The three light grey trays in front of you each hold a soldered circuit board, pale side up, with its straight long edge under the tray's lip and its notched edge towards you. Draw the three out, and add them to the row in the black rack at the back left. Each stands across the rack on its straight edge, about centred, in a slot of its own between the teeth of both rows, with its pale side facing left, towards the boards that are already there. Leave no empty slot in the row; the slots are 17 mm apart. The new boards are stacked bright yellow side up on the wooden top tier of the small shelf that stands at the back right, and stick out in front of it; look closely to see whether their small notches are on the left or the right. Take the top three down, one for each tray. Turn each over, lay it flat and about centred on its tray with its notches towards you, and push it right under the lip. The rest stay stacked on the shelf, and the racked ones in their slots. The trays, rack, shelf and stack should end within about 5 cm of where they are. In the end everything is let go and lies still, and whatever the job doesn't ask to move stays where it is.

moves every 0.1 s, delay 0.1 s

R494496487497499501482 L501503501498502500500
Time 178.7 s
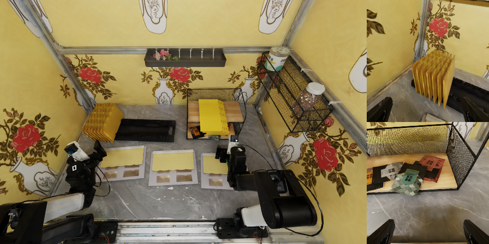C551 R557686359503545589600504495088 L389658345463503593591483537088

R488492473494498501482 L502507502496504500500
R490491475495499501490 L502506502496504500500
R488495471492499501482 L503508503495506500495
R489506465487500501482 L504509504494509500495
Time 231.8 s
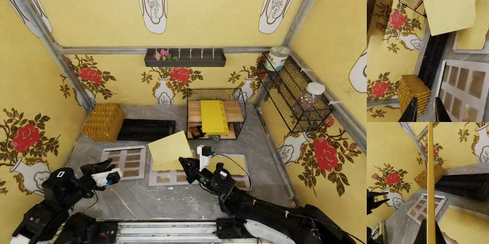C551 R494651324422501563550562560004 L429650317536543583528580447021

R471506504475503519496 L488516487478496493500
R470502507482506515496 L492514487480498493505
R470496509486508516496 L491513488482497493505
R465496510486508515496 L488511490482495494500
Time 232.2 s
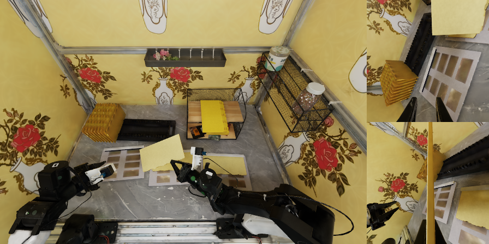C551 R484657324422510562539584536004 L421654316530557576538566435024

R463501510485508514496 L488511490482495494500
R464503510485509513496 L488510490482495494500
R464505509485509512496 L487510490482495494500
R464509508484508511496 L488510490482495494500
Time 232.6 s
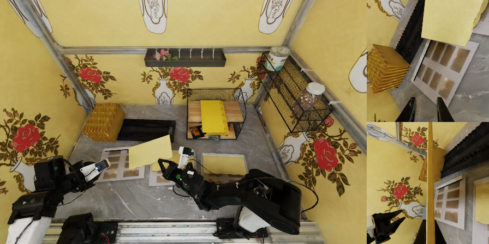C551 R470659326424512564532592521004 L415656316525568569547554430026

R464511508484508511496 L488510490482495493500
R465515508483508509496 L489509490483495493500
R465521507482507507496 L488509490483495493506
R465525506481507506496 L489508490483494493506
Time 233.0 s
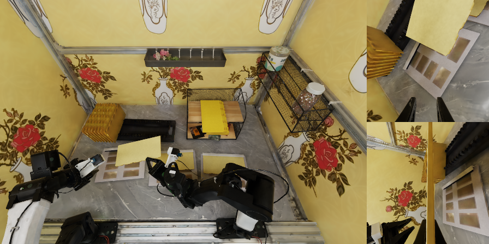C551 R457660328426512567522597506004 L408659316521577560556540428027

R466528505482506505496 L489507490483494493500
R466532504481506504496 L489507490483493493500
R467534504481506504496 L487507490483493493500
R469533503482506504496 L487507489484493494500
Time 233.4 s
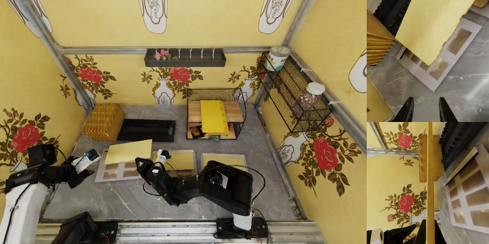C551 R444665330428517567514598489004 L403662316521585549564527428031

R480528502486505502496 L492505489487495495500
R485527501488504501496 L495504488488496496500
R488525501489504500496 L496502488489496496500
R486524501490504500496 L495502489489495496500
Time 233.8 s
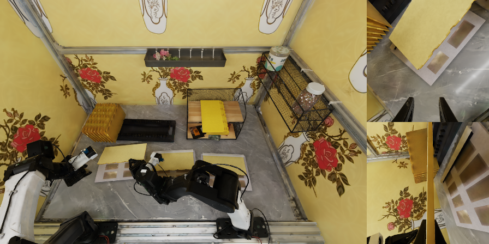C551 R436670331429522567508597476004 L399664316521589541569516429031

R488523500491503499496 L496503489490496496500
R491522500493503499496 L498502489491496496500
R493521500494503498496 L499501489492497496500
R494520500494502498496 L500500490492497496500
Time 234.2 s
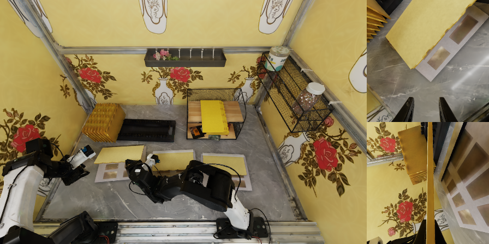C551 R431673331430525567504595470004 L396665316520591536571512431031

R494519499495502498496 L500501490492497496500
R494519499495502498496 L500501490492497496500
R494519499495502498496 L500501490492497496500
R497518499496502497496 L501499490493497496500
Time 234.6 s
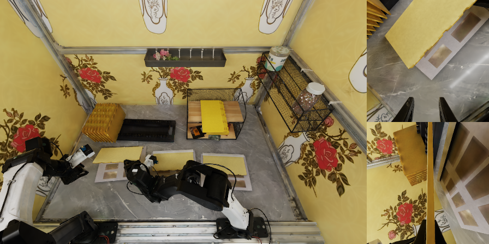C551 R429674332430526567502594466004 L395665316520592534572510431031

R500516498497501497496 L503499490494497496500
R501514498498501496496 L504499489495498496500
R501514498499501496496 L505499489495498496500
R501514498499501496496 L505499489495498496500
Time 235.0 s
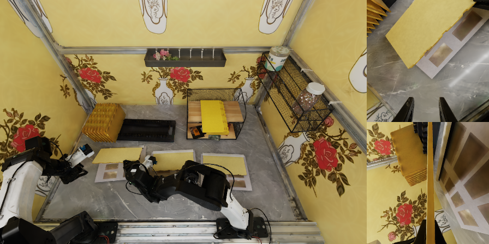C551 R428675332430527567502593464004 L394666316519593533573509432031

R501513498499501497496 L505499491496498496500
R501512499499501497496 L504499494497499497500
R501508500 L503499496498499497500
R501503501 L502499498
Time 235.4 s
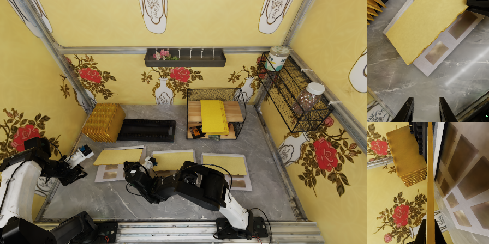C551 R428678331431529567504593463004 L395665314521593530574505433031

hold
L502500501
L502500502
L501500502
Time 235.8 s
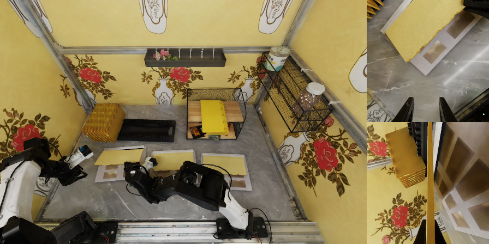C551 R429679331432530567504593463004 L395665313522593529574503433031

hold
hold
hold
hold
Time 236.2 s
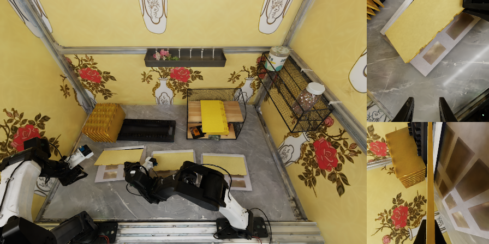C551 R429679331432530567504593463004 L395665313523593529574503433031

R499505503497500500496
R498512507495500501496
R498515507494500501496
R499519507494499500496
R500516505495498499496
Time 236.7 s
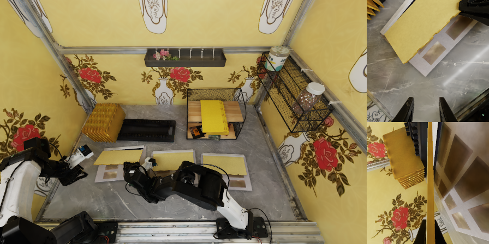C551 R428681332432531567503592460004 L395665313523593529574503433031

R500512504497498500496
R500509501498498500514
R500508499498498500506
R500507499498494497507
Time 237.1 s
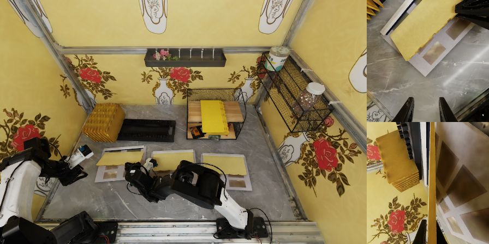C551 R428684333433533566504591458009 L395665313523593529574503433031

R500508499498489492500
R500510498499484487506
R501510498499481483505
R501508496499478482505
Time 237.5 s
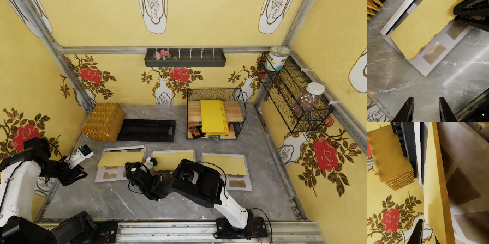C551 R428687333430539560512589457015 L395665313523593529574503433031

R500504493499477482500
R500501491500476482500 L507507505503505498506
R500500491500476482500 L513514511506510495506
R500501491500476482500 L519522517509515492507
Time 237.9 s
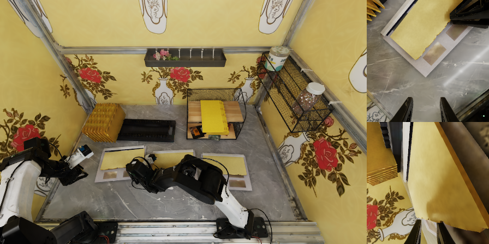C551 R427692332428552547535585460019 L396666314524592530574503432035

R503505491499476481500 L523525521512519491500
R506510489498476480500 L524524525514520491505
R508514488498475479500 L524522527516521491500
R513515487498481484500 L524521528517521490505
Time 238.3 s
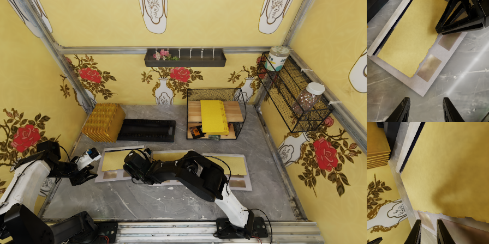C551 R425691332428561534553579469019 L402674318537587531562501422042

R519516486497487488500 L524521528518521490500
R524518484496492491500 L524519526517520490506
R525513486497494493500 L522516523516518492500
R523504489497495495500 L519512520515516493500
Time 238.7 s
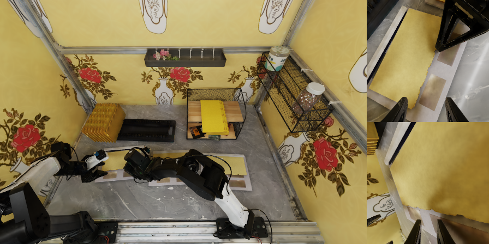C551 R428695329431568526563573475019 L408682325552579533547506412049

R516494493499496498500 L513506514511511495500
R516493493498497498500 L512505511509509495500
R516495493499497498500 L511505508508508495500
R516495493498497498500 L512507506507508495500
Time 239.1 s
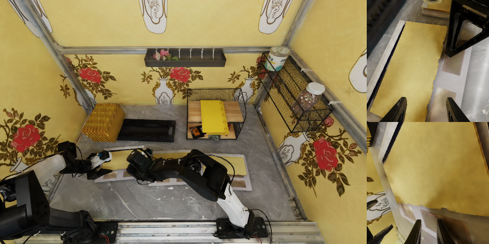C551 R431695328432569525565572475019 L411685330559573535537513408050

R515495494499497499500 L511507504505507496500
R514495495499497499500 L511506504505507496500
R515495495499497499500 L510506504504507496500
R513493495 L510506503504507496500
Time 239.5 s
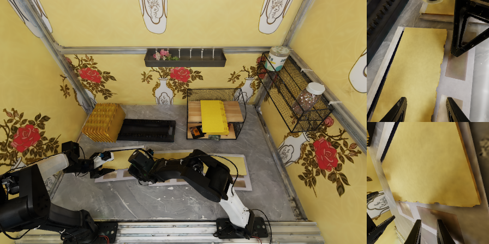C551 R433695327433570524566571475019 L413687332563570534532517407050

R512493495 L509504502503505496500
R510493496 L507501502503504497500
R509494496 L506500501502503498500
R508495497 L505500499501502498500
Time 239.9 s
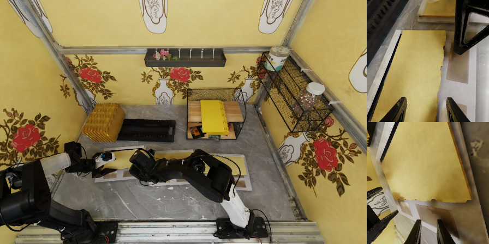C551 R434694327433570524566571475019 L414689332566568534529518406050

R508495497 L505500499
R507495497 L504500499
R506495498 L504500498
R503497498 L504500498
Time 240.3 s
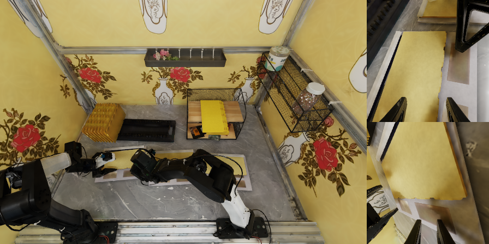C551 R435693326433570523566571476019 L415689333566567534529519406050

R502500497 L503500498
R502503498 L502501498
R502504499 L501501498
R502503499 L501501498
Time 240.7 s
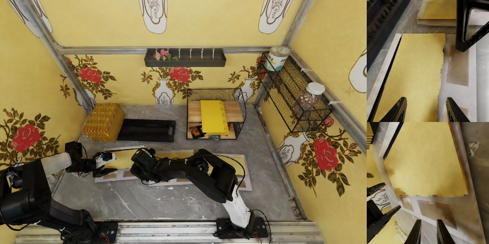C551 R436692326432570522566572477019 L415689333567566533528519406050

R501502499 L500501498
hold
hold
hold
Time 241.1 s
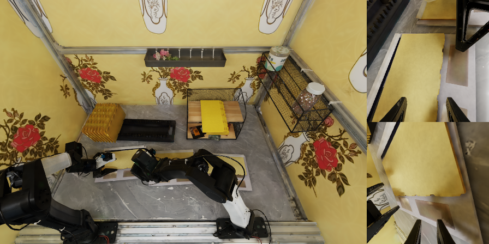C551 R436693326432570522566571477019 L415689332567566533528519406050

hold
R500503501 L504507502
R500506501 L507514504
R500509501 L507515505
R499511501 L503512507
R500511500 L498507509503498501500
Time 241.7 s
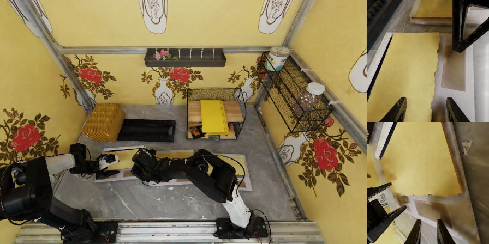C551 R437694325433571522567571476019 L418693331569566530526516405050

R501513499 L497507508503498501500
R502515498 L495505511
R502515498 L493502515
R500511499 L491499519
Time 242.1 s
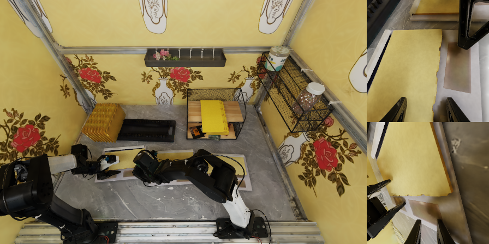C551 R438696325433571521567570476019 L418695332569566531527517405050

R499509500 L488499522502499502500
R500510501 L487499523502499503500
R500510500 L487498523503499503500
R501510500 L488498523502499503500
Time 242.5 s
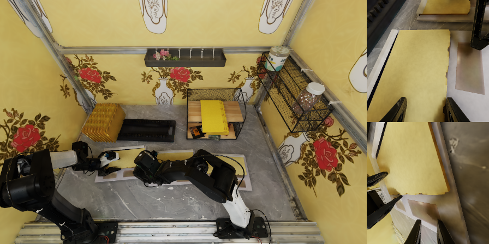C551 R438696325432570522566571477019 L417695337570565531527516405050

R501511500 L488498524502499503500
R501511500 L489498522502499503500
R502511499 L491499519503499504500
R502511499 L491498519505499504500
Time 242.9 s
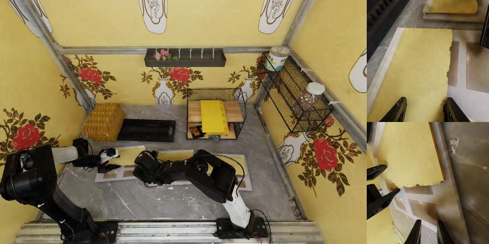C551 R438696325431569522565572477019 L416695340571565529527513405050

R503512499 L490497519506499505500
R503512498 L491497511506498505500
R504512498498501497500 L492497501507499505500
R503503499498501497500 L494495495507499505500
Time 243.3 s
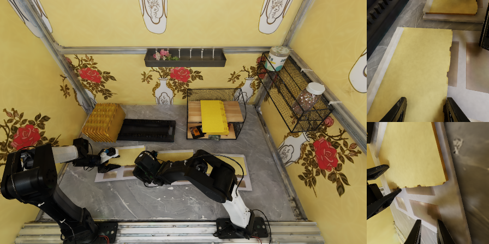C551 R437696325430568523564573478019 L416695340571565529527512405050

R502496500498501497500 L496494490506499505500
R501491501498501497500 L496493490504499504500
R498481503498501497500 L497483492504498504500
R496471505499501497500 L500474493503498504500
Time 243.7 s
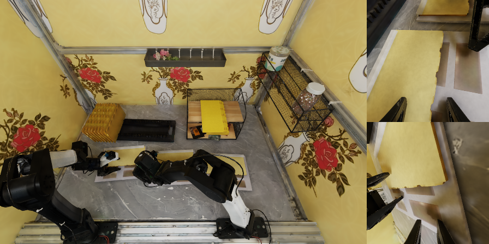C551 R437696325431569522565572477019 L417694336570564530527515405050

R496471505 L499478494502498504500
R496473505 L498487497501498503500
R499478503 L497498497498498502500
R498477504 L497502498497498502500
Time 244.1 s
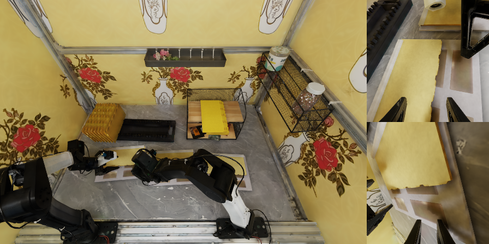C551 R437695325435573521568569475019 L417688335569564534527521406050

R496475505502501504500 L496501500498498502500
R495474505502501504500 L496501500499498502500
R494475505502501504500 L496500501
R495480504502500504500 L497500501
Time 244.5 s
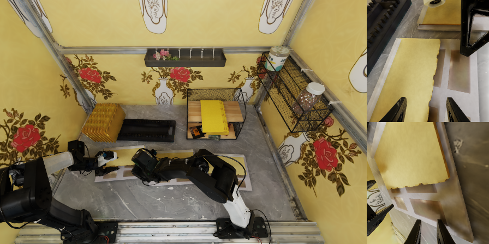C551 R437693325435573521568569475019 L417688334569565533527519406050

R498489503 L498499501
R501500500 L499499501
R501504499 L499498501
R501504499 L500498501
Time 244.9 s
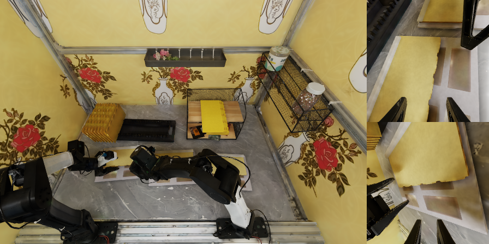C551 R436688326432570522566571476019 L417689334568566533528518406050

R501504499
R501504499
R501504499
R501504499
R501504499
R501504499
R501504499
R500504499
R500503499
R500503499
R500503499
R500503499
R500503499
R512501498501499497500 L508498502499495499500
R525500496503499493500 L517496504498490497500
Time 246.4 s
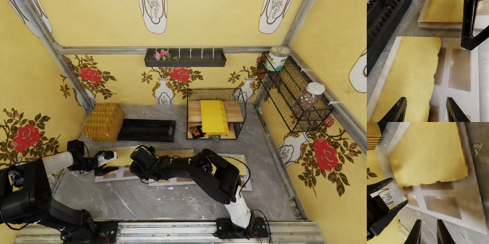C551 R436688326432570522566571476019 L417688334567566534528519406051

R538496495505498491495 L523495506498486496506
R543483497507498490495 L523494510498483495506
R532477501508499494500 L513496513498484496500
R533478502509499493500 L512495515498483496500
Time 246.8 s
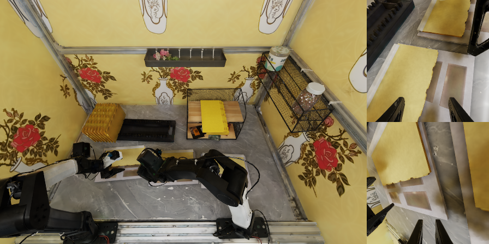C551 R447690323439576521573565479015 L425687333567564538538515409056

R540486499509498490500 L514494516498482496500
R537492499507499489500 L514495513499485497500
R540490500508499489494 L515493515500483496500
R541490500509499489494 L516493518500480496500
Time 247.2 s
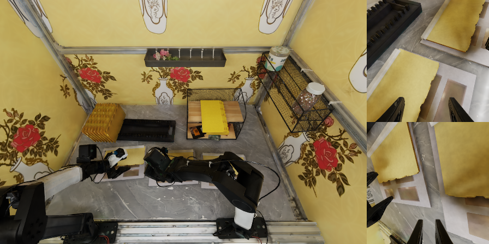C551 R457687322444579524578560484013 L431686334564563544550510414056

R538492499507499490500 L514494515500482497500
R540492500508499489500 L515493518500480496506
R542493500508498488500 L517492521500476495506
R538496499507499489500 L515493518501480496500
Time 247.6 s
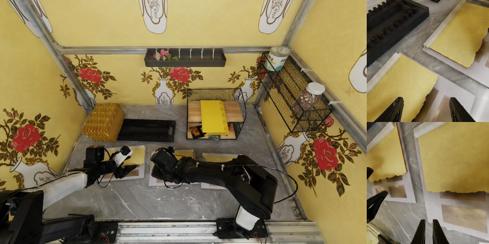C551 R468686321450582527583554489008 L438686336559563550562505421060

R541497499508499489500 L516493519502477495500
R543498499509498488500 L516491522502474495500
R539499499507499489500 L515492519503478495500
R540498500508499489500 L516493521502476494500
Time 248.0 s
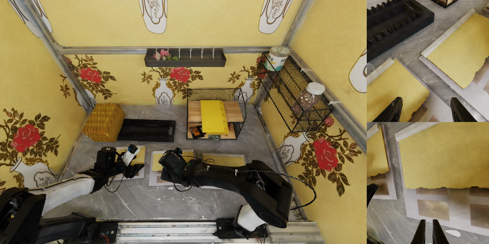C551 R480687320458585530588546494008 L447686337553562557573500432061

R542500500509498488500 L516497522501473494500
R538501499507499489500 L515497519502477495500
R539501500508499489500 L516492522503477494500
R536500501508499490500 L515487526505476494500
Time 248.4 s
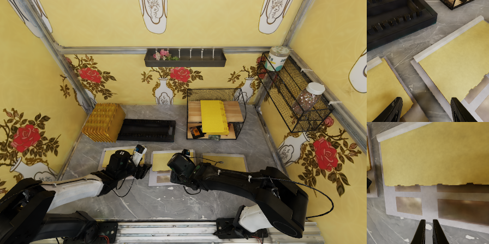C551 R490688319464587534592538498008 L454688337545564562583495445061

R538502500507499489500 L518487525505477494500
R527499501506499492500 L512489521505482495500
R523498502506499493491 L506490519505483495500
R521499501505499493491 L505491518505485496500
